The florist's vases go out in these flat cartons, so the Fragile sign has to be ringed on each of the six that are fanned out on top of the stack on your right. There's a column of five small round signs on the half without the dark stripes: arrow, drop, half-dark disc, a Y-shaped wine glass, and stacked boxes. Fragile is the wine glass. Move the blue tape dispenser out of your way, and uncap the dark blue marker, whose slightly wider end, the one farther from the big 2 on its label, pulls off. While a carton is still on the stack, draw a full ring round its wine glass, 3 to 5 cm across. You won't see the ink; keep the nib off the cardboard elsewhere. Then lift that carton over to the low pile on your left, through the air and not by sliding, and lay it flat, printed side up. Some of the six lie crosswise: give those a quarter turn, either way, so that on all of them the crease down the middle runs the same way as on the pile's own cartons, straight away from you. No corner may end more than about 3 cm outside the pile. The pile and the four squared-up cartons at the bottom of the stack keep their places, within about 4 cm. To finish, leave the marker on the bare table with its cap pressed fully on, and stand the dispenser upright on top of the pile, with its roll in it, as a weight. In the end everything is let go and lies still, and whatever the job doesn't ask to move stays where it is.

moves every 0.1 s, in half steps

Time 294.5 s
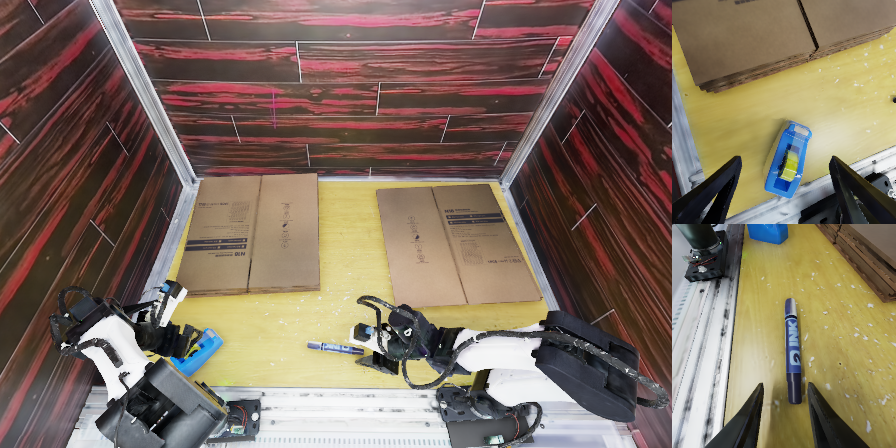C552 R510709313423563509515505599043 L407693321525587542594490466090

R511428496507492506500 L518500454490540502500
R531434492504492494500 L529496469501556508500
R546426490503492490500 L530492479509568512500
R536438488501490491500 L530492484509558507500
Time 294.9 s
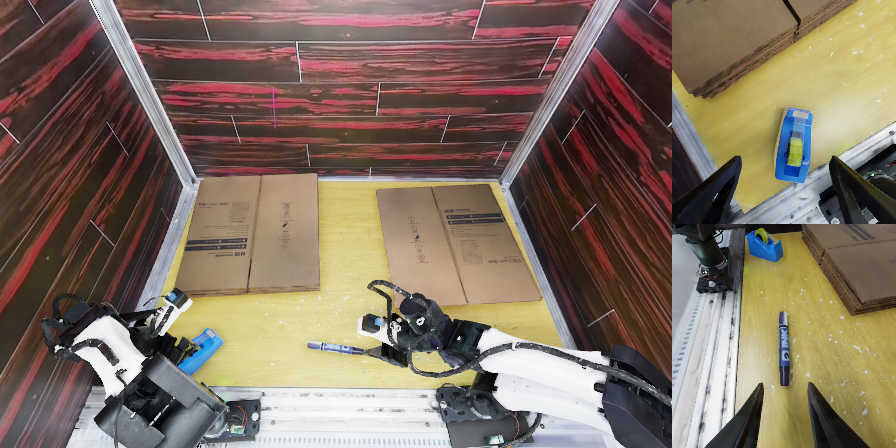C552 R515697315424564513517500599043 L407693318524589538583501444090

R543460478497488486500 L531492486504540499500
R545476473494488481500 L531492486499522492500
R544470476496488484500 L531492486495510487500
R533462480498488490500 L531492486494504485500
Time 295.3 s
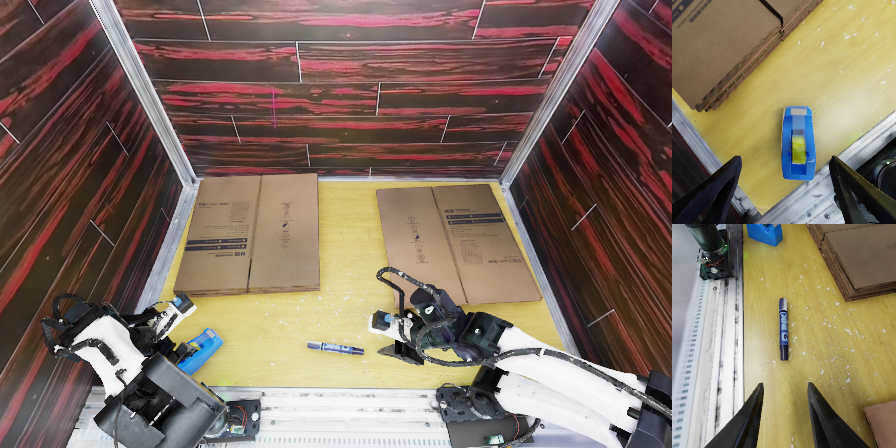C552 R524693314432572511516501599043 L407693318524589538575508434090

R526466483500490494500 L531492486493502483500
R517472483499488496500 L531492486493500483500
R510472487500490500500 L530492488493500483500
R501472491501490504500 L524494490494500485500
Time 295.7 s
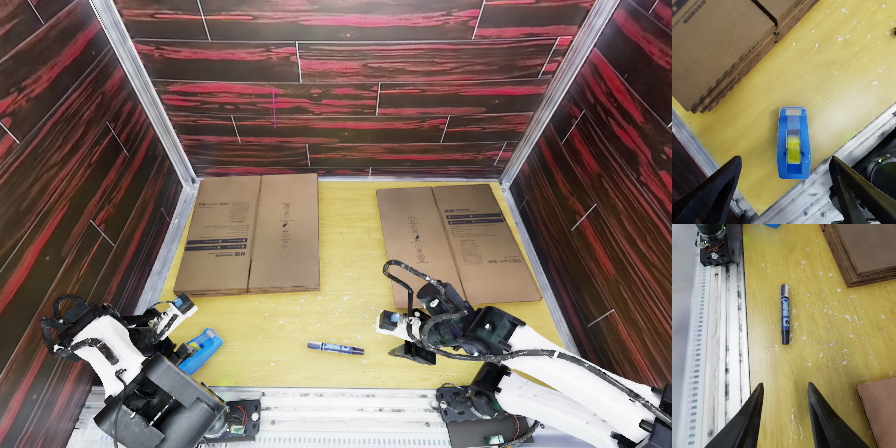C552 R529691312438578508516502599043 L408693317527589536574505433090

R495470493504490505500 L520496492495498487500
R494466496505490507500 L516496496498498490500
R493464499506492509500 L511498500
R494464500506494509500 L505498502
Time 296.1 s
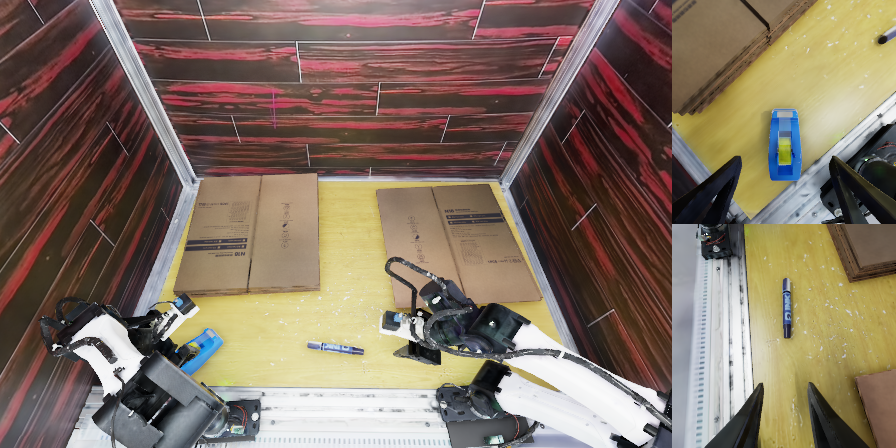C552 R531690311441580507515502599043 L410693316531589534574500433090

R489470500506492510500
R486474501506492510500
R482476503505492513500
R480474504505494513500
